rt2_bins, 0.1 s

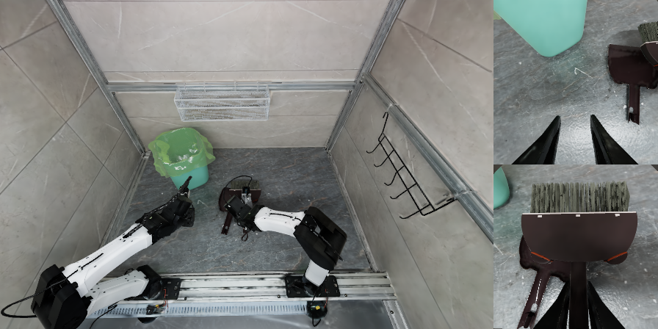R 299 -53 66, 62 4 -78, 2 -100 -3, 22. L 259 196 129, 60 -2 -80, -8 -100 -4, 44. Camera -121 -51 902, 64 -1 -77, -1 -100 0

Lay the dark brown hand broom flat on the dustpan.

0 128 138 126 128 128 124 255 128 137 133 129 127 128 137
